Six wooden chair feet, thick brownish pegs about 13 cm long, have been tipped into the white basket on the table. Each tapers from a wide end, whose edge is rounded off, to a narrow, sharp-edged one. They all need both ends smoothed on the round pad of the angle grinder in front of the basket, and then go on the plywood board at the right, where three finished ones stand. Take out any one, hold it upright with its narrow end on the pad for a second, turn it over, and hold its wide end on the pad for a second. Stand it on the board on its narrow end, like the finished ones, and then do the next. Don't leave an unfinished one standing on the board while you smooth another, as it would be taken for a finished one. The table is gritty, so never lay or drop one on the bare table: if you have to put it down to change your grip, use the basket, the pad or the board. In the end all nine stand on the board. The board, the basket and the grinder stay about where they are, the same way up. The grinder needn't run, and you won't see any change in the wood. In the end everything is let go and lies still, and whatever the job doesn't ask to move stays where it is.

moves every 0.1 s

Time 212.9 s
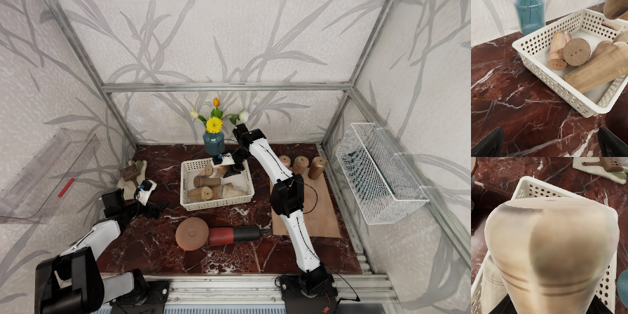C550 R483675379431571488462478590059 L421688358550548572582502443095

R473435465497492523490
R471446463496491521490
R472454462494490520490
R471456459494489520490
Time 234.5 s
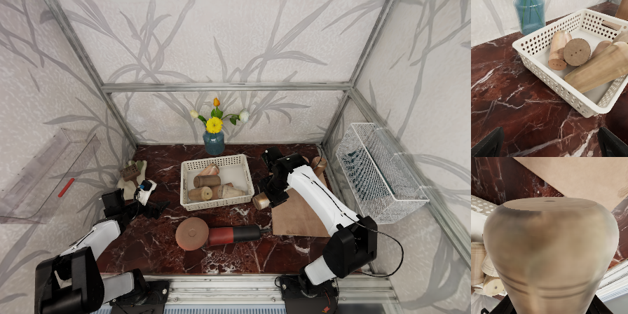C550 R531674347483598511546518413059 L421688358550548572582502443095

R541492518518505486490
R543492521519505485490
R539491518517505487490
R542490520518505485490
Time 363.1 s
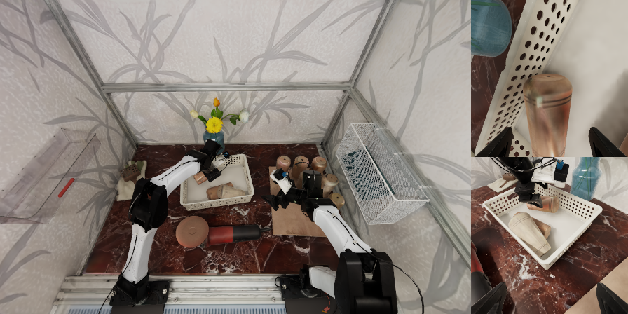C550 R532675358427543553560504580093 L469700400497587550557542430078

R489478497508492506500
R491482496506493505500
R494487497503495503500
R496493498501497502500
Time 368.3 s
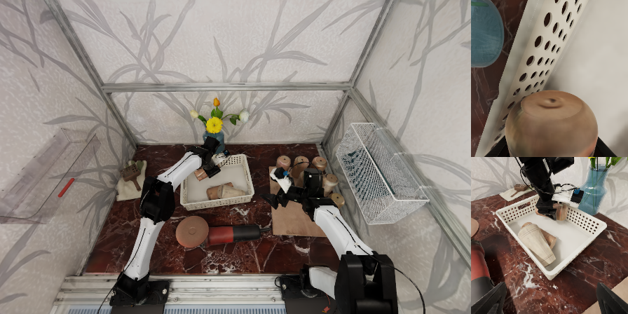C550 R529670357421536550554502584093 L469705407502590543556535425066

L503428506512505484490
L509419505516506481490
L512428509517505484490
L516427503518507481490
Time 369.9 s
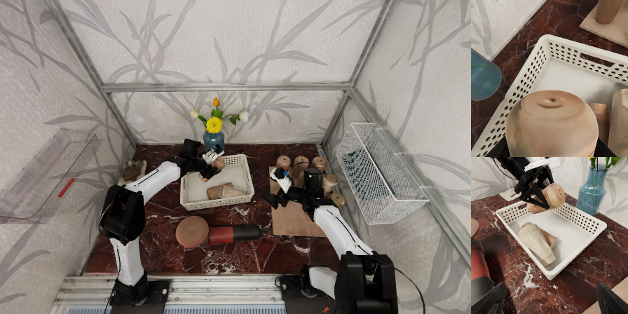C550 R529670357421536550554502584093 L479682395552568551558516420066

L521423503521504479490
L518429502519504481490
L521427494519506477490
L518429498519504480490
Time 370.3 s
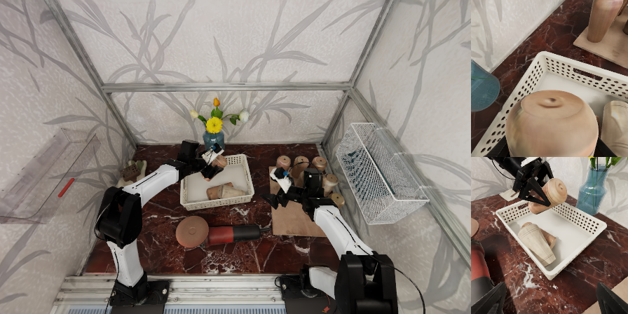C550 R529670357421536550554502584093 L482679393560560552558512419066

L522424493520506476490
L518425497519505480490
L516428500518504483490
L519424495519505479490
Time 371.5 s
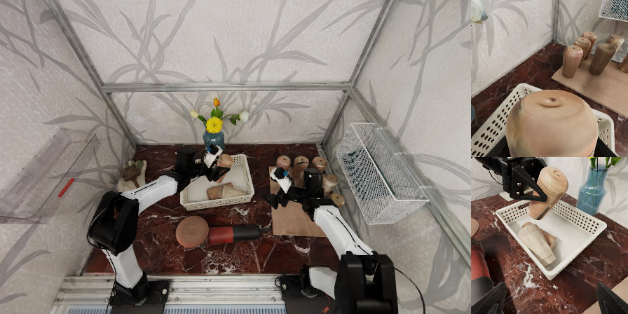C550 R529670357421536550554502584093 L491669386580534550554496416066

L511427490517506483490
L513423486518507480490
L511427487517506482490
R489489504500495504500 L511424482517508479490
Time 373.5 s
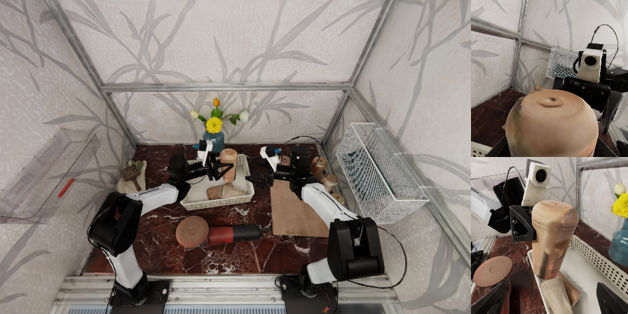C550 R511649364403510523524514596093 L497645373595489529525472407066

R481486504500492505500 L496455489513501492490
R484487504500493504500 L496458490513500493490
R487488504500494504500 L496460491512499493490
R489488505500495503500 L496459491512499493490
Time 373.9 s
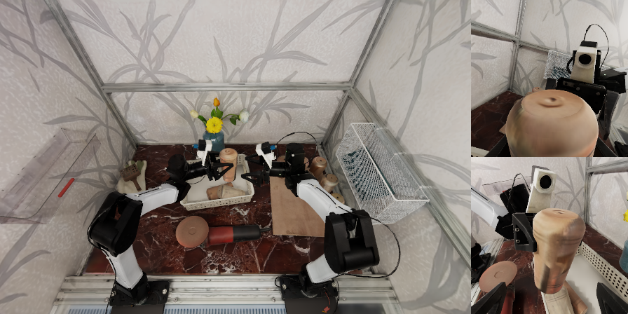C550 R507646365402507516517515597093 L497643372595487527523473406066

R489490504500495503500 L496461492512499494490
R489491504500495503500 L496465493510499495490
R489492504500495503500 L497473495508499496490
R492493504500496502500 L499484499505499497490
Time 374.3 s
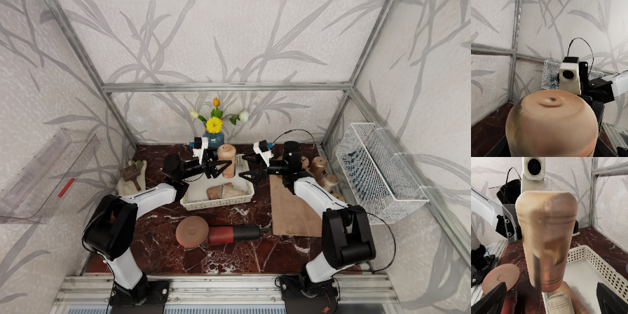C550 R504645365401505512513516598093 L496634370595480526522481404066

R495493504 L500495502
R497494503 L501502504
R497495503 L501505504
R497496503 L501505503
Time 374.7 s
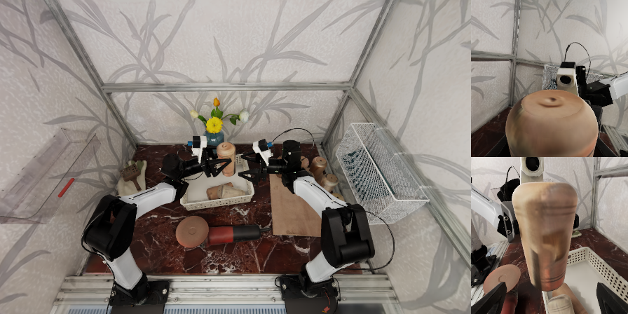C550 R504644365401504511511515598093 L496633370594478526522483404066

R497496503 L501506503
R498497503 L501506503
R499499502 L502506502
L502506502
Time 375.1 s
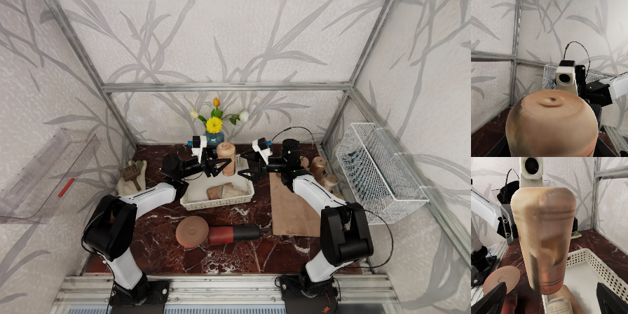C550 R503644366401504510511515598093 L496632370594478526523483404066

L501506502
L501505502
L501505502
L500505502
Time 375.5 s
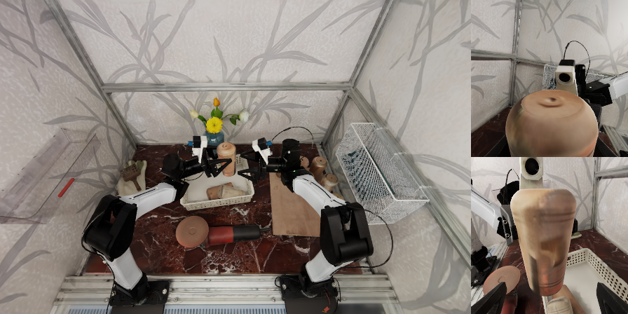C550 R503644366401504510511516598093 L496633370594479526523482404066

L500504502
L500503501
hold
hold
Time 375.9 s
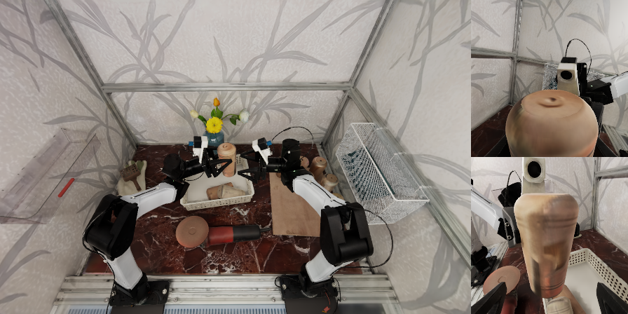C550 R503644366401504510511516598093 L496634370594479526523481404066

hold
R489501499500500499500
R480502498
R475503499499500498500
R483503502499502498500
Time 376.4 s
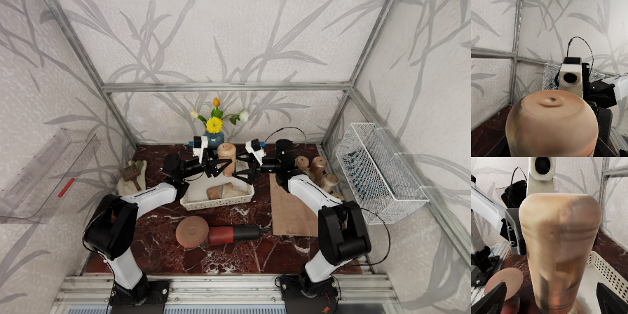C550 R497644364400504506507515599093 L496634370594479526523481404066

R488503507499504498500
R491504507498504498500
R490505507498504498500
R490505505498503499500
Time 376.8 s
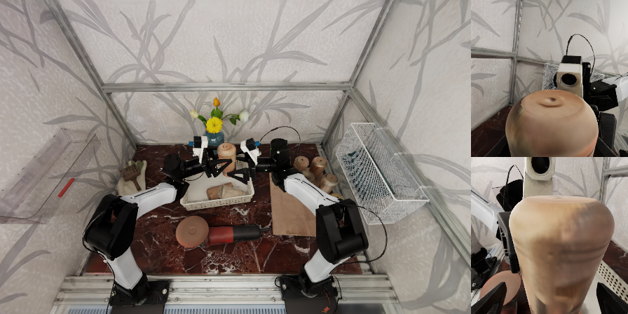C550 R493644365400505507508515599093 L496634370594479526523481404066

R491504505498503499500
R495503505498503499500
R495502505499503499500
R494501505500503500500
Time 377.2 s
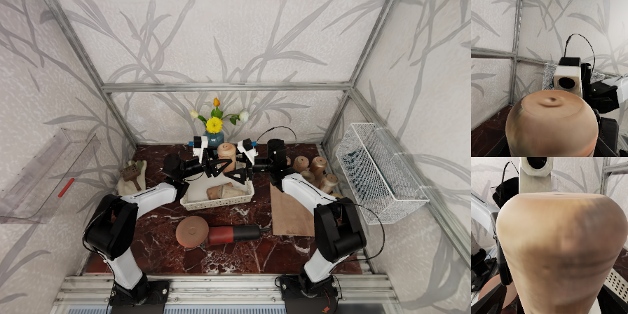C550 R491644365400506508508516598093 L496634370594479526523481404066

R494502505
R495502505
R499501505
R500500505
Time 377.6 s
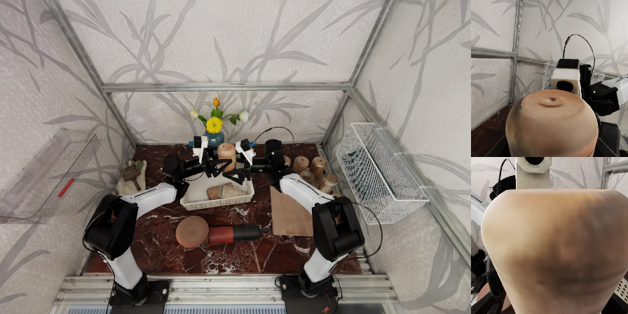C550 R489645365400506508509516598093 L496634370594479526523481404066

R501499504
R501499504
R500500503
R500500502
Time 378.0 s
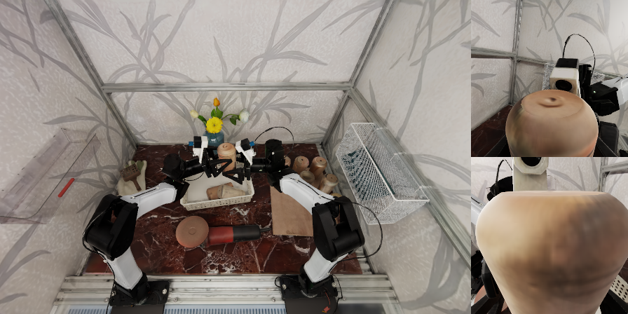C550 R489645366401506509510516598093 L496634370594479526523481404066

hold
hold
hold
hold
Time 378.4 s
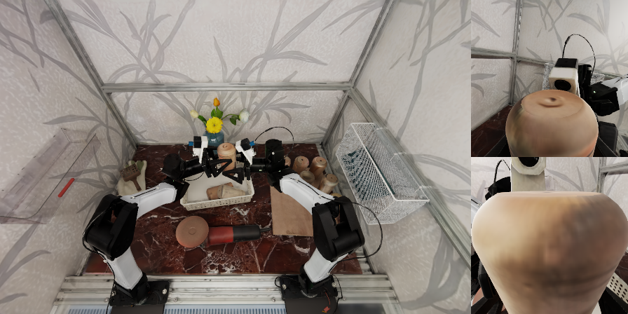C550 R489645366401506510511516598093 L496634370594479526523481404066

R500500500500500499460
R500500500500500500460
R500500500500500500460
R500501500500500500460
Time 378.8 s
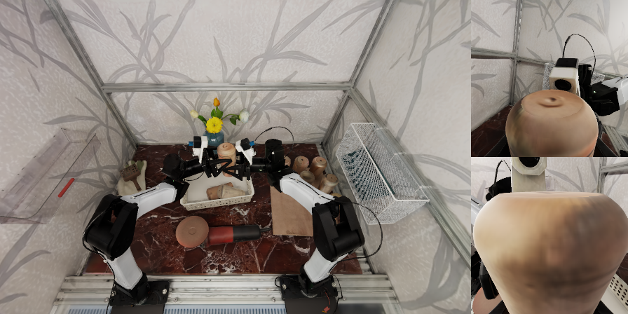C550 R489645366401506510511516598060 L496634370594479527523481404066

R501501500500500499460
R501501500500500499460
hold
hold
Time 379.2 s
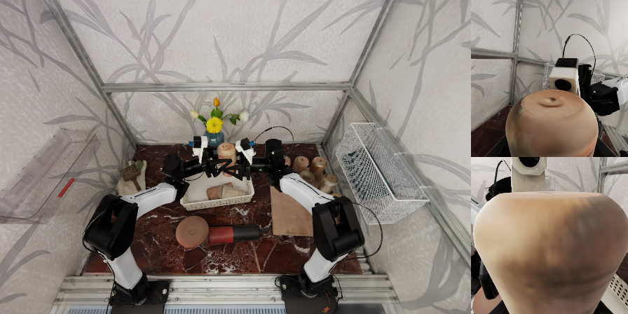C550 R489645366401506510511516598060 L496634370594479527523481404066

hold
hold
L500500500499500501530
L500500500499500501530
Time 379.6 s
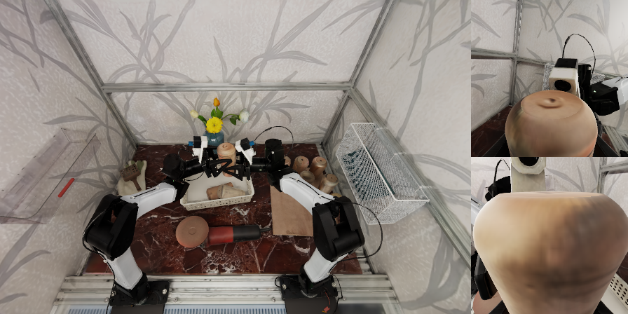C550 R489645366401507510511517598060 L496634370594479527523482404081

L500501499499500501526
R499496499
R499493499504499502490 L486505497498497501500
R500493499504499502490 L471509493498494502500
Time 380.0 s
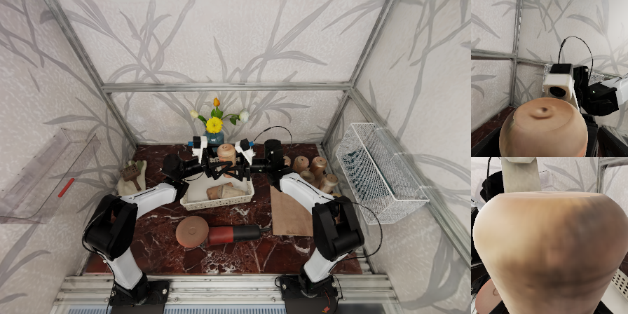C550 R489647366401508510512519597060 L495634370594479527523481405094

R500493500503499502490 L461513489498492503500
R500494499503499502490 L467509493499493502500
R495499492503495500490 L469513494499492505500
R491503485503490497490 L469521493497491508500
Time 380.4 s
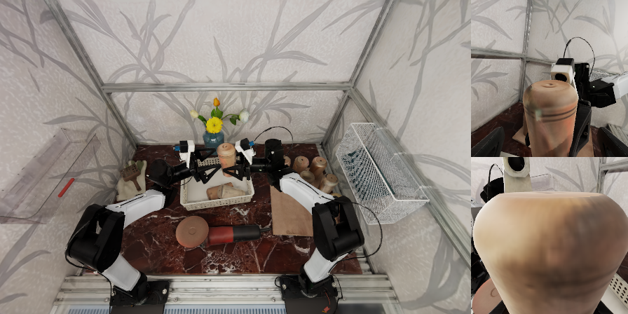C550 R489646366401507509510515598060 L484635367592481535532482407094

R489508480504487495490 L462529492494489511500
R489506483502488495490 L471524496494491509500
R489508481502487496490 L474530497493492509500
R489510479502486496490 L473540499491492511500
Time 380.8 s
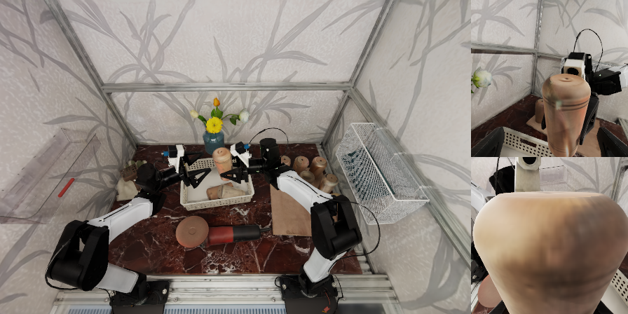C550 R486647362401511499500510599060 L474638365589487544542484411094

R487512476502484496490 L466550499489490512500
R490509479501486497490 L474539499491492510500
R490508477500485498490 L476538497492493510500
R489508474500484498490 L475541496492493511500
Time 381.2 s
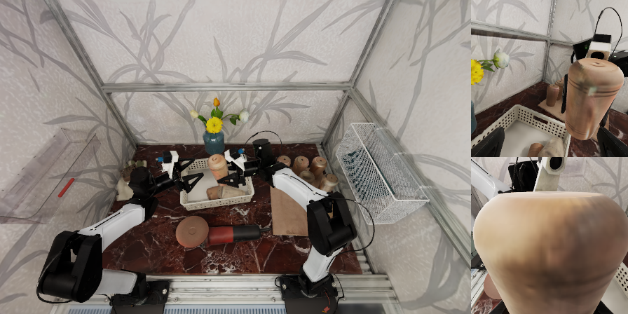C550 R482650357402514488489506599059 L465646366585498553552484416094

R486509471500482499490 L468548496491491512500
R490507474498485499490 L475541496492493510500
R490507472497484500490 L476540495492493510500
R490507471497483501490 L473541493492493511500
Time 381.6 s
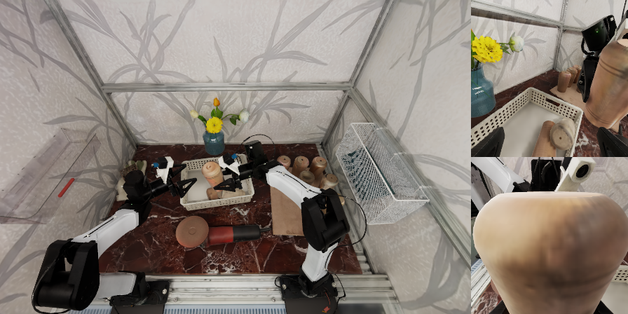C550 R478653352404517476476503597059 L457655365580508560560486421094

R486506467497481502490 L467545492491491512500
R490505470496484502490 L475539493492493510500
R490504468495484503490 L475540492492493510500
R489503467494483503490 L472542490491493511500
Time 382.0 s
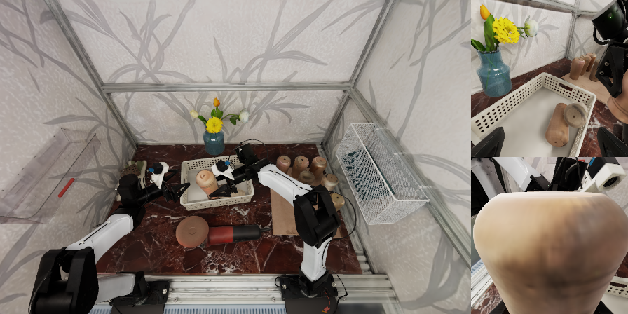C550 R474657345408517464463500593059 L448663365573517566568490428094

R485503465494481504490 L465545489490491512500
R489501469493484503490 L474538490491494510500
R490503465492484503490 L476539488491495510500
R490502463491484504490 L473542486490495511500
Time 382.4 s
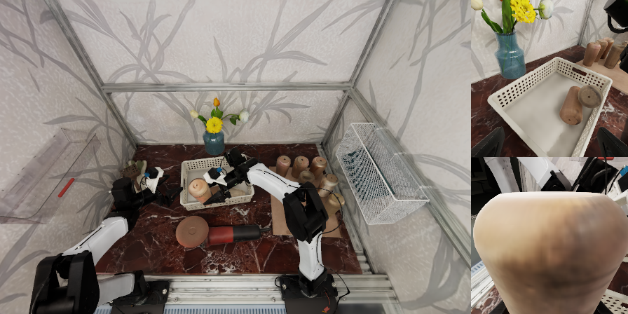C550 R468660338414517452450497587059 L438670364565527571575494434094

R486501462491483504490 L468544485490493511500
R489500466490486504490 L475538486491495509500
R493502470489488503490 L481535485491496508500
R498502476488491502490 L484531486492498508500
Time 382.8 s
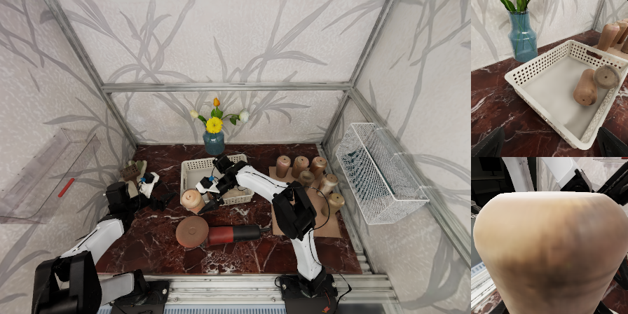C550 R462663330421516441440494579059 L430677362557536574579499439094

R498502480488492502490 L484530487492498507500
R499501482488493501490 L486528487492498506500
R499498482488494501490 L489526488492498504500
R500495483488494501490 L492524488492499503500
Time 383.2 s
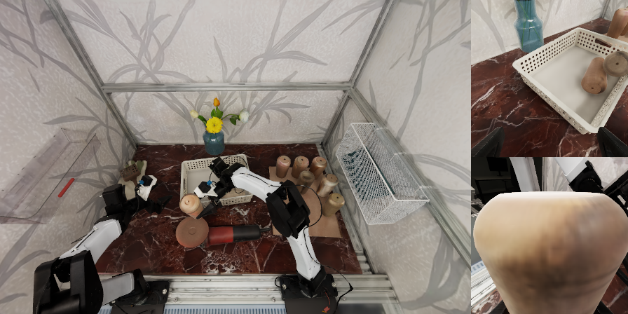C550 R461667328423515437436494577059 L425681361553541574581503441094

R501494484488495501490 L493523489493499502500
R501495486488496501490 L494523489493499502500
R502496485487496500490 L494523490493499502500
R501496485487496500490 L494524489492499501500
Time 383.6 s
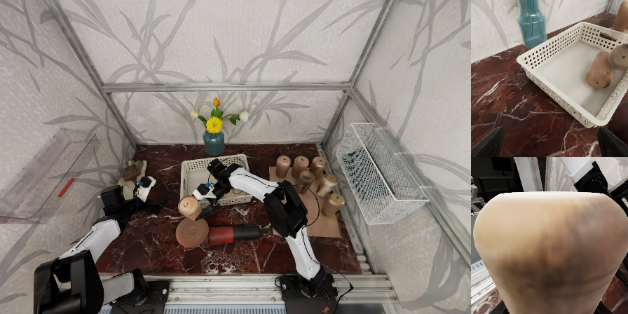C550 R460668327425515436434491575059 L422683361550543575582505442094

R503497486486496499490 L496523489492499500500
R503496488486497498490 L498521490492500499500
R504493490486498499490 L501520490492500499500
R504490490487498499490 L501519491492500498500
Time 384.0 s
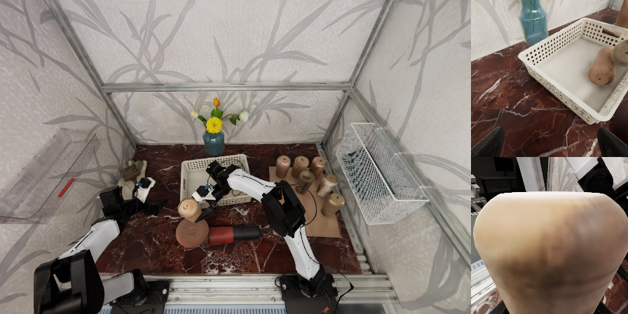C550 R459670326426515435433492574059 L421684360549544575582506443094

R505489490487498499490 L501518491493500498500
R505489490487498499490 L501517492493500498500
R504490491488498499490 L502516492494500498500
R503492493490499499490 L502511494496500499500
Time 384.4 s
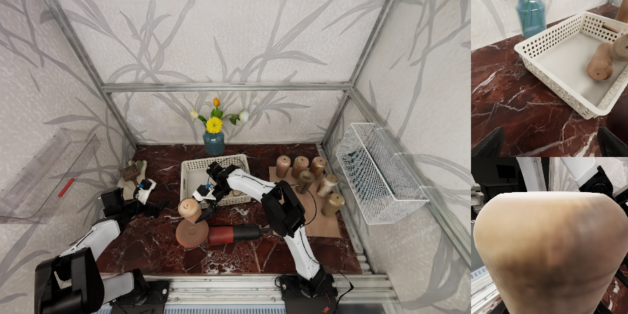C550 R460668324427510433432496574059 L421687359550547573582502443094

R502495495493499499490 L501505497
R502498497495500499490
R502500499497500498490
hold
